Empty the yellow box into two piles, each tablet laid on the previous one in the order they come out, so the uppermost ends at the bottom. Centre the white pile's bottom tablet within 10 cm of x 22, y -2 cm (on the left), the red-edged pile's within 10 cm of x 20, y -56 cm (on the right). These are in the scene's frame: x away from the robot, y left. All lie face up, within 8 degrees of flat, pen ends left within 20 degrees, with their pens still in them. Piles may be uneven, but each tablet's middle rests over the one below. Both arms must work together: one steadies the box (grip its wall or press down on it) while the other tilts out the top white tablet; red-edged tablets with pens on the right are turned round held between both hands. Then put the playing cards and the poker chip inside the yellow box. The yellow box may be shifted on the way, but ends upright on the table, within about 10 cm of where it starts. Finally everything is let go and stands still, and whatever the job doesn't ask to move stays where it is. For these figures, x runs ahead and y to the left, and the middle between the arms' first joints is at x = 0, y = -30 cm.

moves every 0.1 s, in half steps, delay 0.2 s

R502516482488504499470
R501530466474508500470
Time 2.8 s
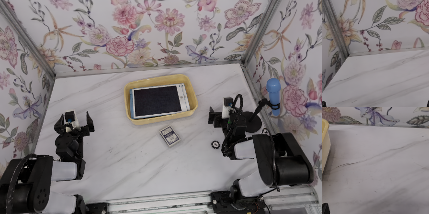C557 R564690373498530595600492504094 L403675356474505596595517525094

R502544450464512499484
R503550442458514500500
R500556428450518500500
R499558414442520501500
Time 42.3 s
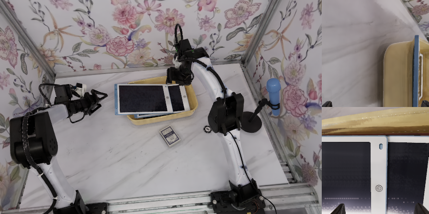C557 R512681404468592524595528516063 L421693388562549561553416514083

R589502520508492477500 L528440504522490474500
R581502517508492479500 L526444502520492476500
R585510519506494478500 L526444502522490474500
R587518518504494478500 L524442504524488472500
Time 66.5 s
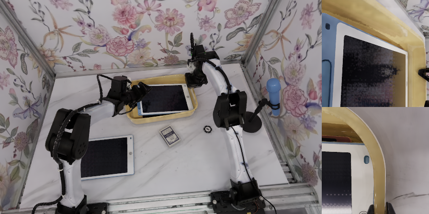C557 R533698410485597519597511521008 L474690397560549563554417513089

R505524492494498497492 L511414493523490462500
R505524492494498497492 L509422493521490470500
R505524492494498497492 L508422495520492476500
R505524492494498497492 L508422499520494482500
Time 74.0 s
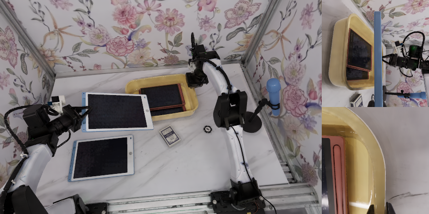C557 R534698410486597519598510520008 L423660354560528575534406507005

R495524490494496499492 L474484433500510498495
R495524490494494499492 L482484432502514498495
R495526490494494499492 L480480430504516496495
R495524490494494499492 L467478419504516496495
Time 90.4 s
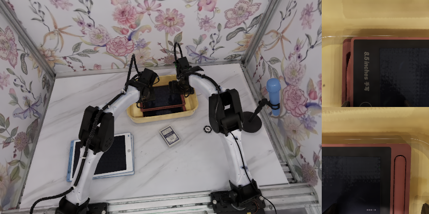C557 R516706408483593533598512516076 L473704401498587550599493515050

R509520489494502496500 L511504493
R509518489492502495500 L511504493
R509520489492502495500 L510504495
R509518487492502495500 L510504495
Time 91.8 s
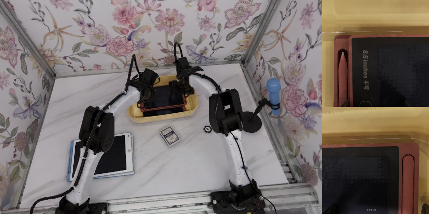C557 R516706408483593533598512515076 L476704401502587549598490514050

R430482476493484530500 L568468502509518443500
R430472474491484535500 L564468500507518442500
R430444470486484549500 L560470499507516446500
R429414466483484561500 L556470497506514450500
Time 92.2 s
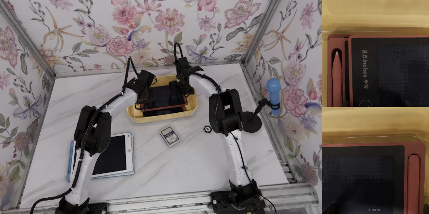C557 R516706407483593532598513515077 L476703401513584552597478512050

R432386472486486569500 L546476498504512456500
R437362481490488571500 L542478498503512462500
R435368484497488562500 L540480499503512468500
R432360492503488556500 L534482499502510472500
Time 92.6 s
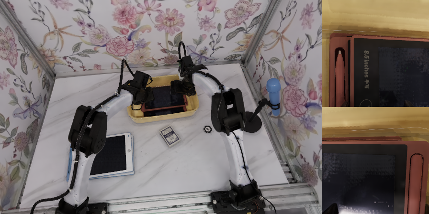C557 R517704405471593523596527512077 L477703400522582553594467512050

R428370496510488549500 L530482499504508476500
R428376500512486543500 L530484499504508478500
R429370508518488552500 L524486498502506480500
R429372510520488550500 L524486498502506480500
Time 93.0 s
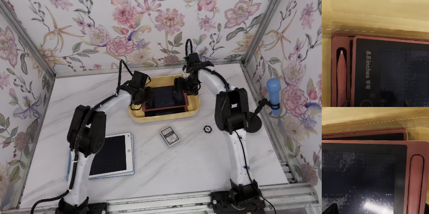C557 R518701403463591518593536507077 L477703400525581553593464511050

R428366516521490560500 L518488500502504480500
R429372514521488554500 L518488500502504480500
R433368512521488560500 L512490499502504480500
R435366512521490564500 L506492499502502482500
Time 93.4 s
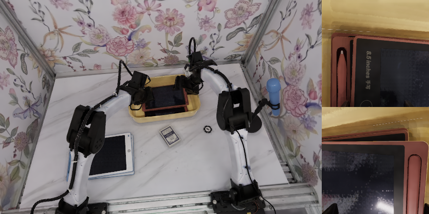C557 R518699404456588518590544504077 L477703400526581553592463512050

R435370508521488558500 L508492499501502484500
R437368511521488562500 L502494500499500484500
R439368511521488562500 L498496500499500486500
R441370507521488560500 L496496500499500486500
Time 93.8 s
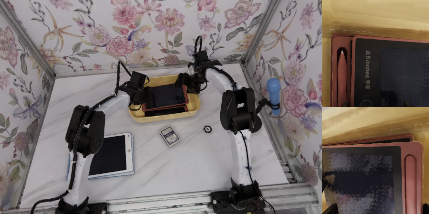C557 R518696406445581520583556501077 L477702400528580553591460512050

R437370507521488564500 L496498500499498488500
R439372507522488568500 L494498499499498490500
R449380508521490562500 L490500499499498492500
R455388504521490558500 L490500499499498492500
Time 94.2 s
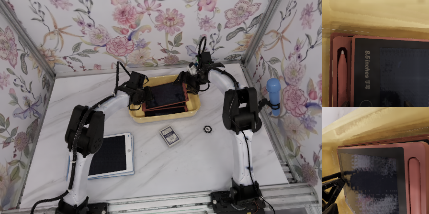C557 R515693406430569520570572497077 L477702401530579553590457512050

R465396505520492550500 L486500499499496492500
R475402506521494538500 L486500499499496494500
R477404506520492528500 L484500499499496494500
R481398512524492522500 L484500499
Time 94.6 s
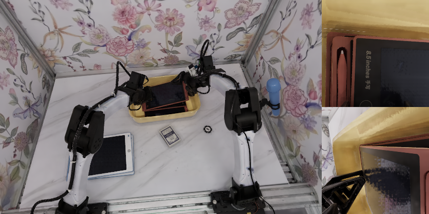C557 R511692404419556519556583494077 L477702401532578553589456512050

R481396512526492520500 L484502499
R483398513527492518500 L482502498
R483400511527490516500 L482502498
R485408509525492514500 L482502498
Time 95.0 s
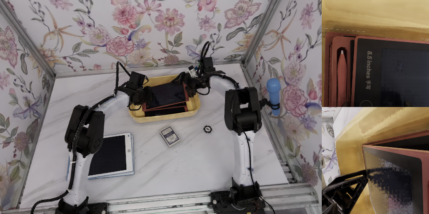C557 R511691405418553520553585493077 L478702401532578553589455512050

R489426509521494512500 L480502498
R493452507515496507500 L478502500
R497482506508498503500 L478502500
L474504500498494504500
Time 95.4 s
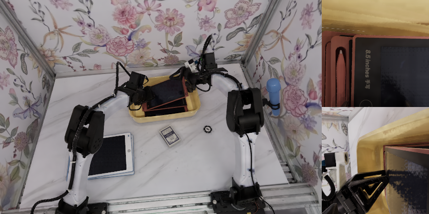C557 R509680406414546522548588504077 L479702401535577553587453512050

L472506500497494506500
L472504500499494506500
L472504500499496506500
L472506500499496506500
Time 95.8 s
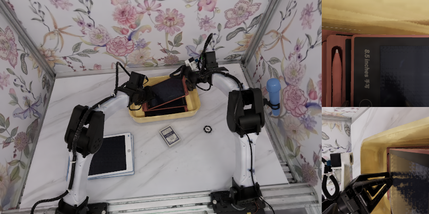C557 R509680406414545523547588504077 L479702401536577553587451512050

L470506499499496506500
R500504500 L470506499497494506500
R500504500 L470506499497494508500
R502510500500500498460 L470506499497494508534
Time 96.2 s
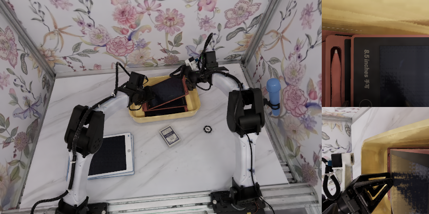C557 R509679406414545523547588505077 L479702401537577553586451511050

R506516501500498498460 L470506499497494508534
R508522501500500496460 L466512495495494510519
R506528499498498496461 L457526492491492513500
R506532497496498496470 L453498490489490513500
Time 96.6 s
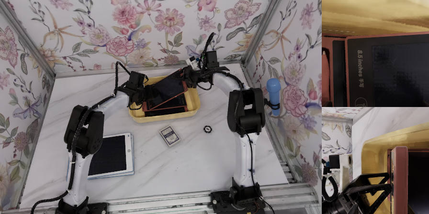C557 R511679407414545524547588506029 L481699401540575554585448509083

R501530492494496497491 L455472486489490513500
R487510487498494504500 L465446487491492509500
R489512489496494504500 L457418492496486502500
R491514489496496504500 L452388498501480490500
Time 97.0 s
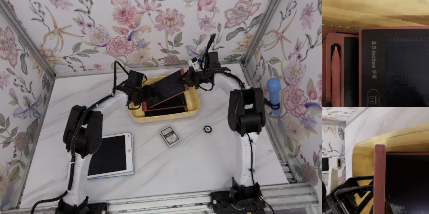C557 R514682408416548526551586506004 L478700399537579549586451514083

R493516491496496504496 L447360509510476483500
R495518492494498501496 L456366522517478483500
R497516492492498505496 L445356529524472480500
R497512494489500511496 L435356529524468478500
